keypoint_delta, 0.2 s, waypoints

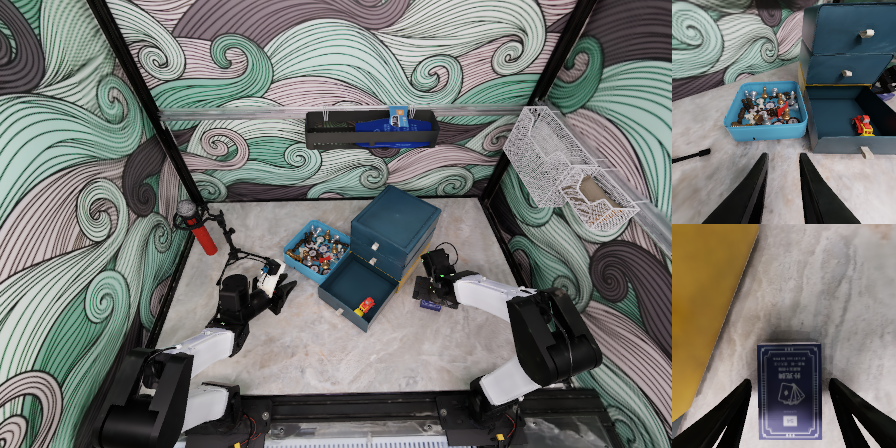R 288 849 448, 12 90 41, 96 1 -28, 80. L -143 753 439, 59 34 73, 78 0 -63, 32. Camera 871, -1 76 65, 100 1 0

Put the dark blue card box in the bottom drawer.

R500504501495501498504500496 L500500500504500497497500503
